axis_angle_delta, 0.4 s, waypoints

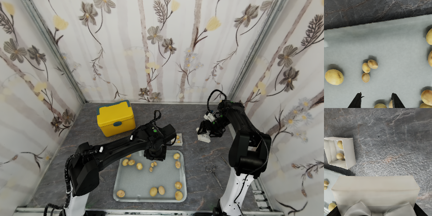R 391 -296 116, 2 43 -90, 0 -90 -43, 72. L 253 -23 103, 5 -2 -100, -14 -99 2, 36. Camera -44 -50 803, 68 0 -73, 1 -100 1

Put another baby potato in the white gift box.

right position: 0.0 0.0 0.0; rotation: 0.93 -0.36 -0.01 0.1; gripper: 6.9
left position: -2.4 1.7 0.8; rotation: 0.32 0.59 0.74 5.4; gripper: 3.7
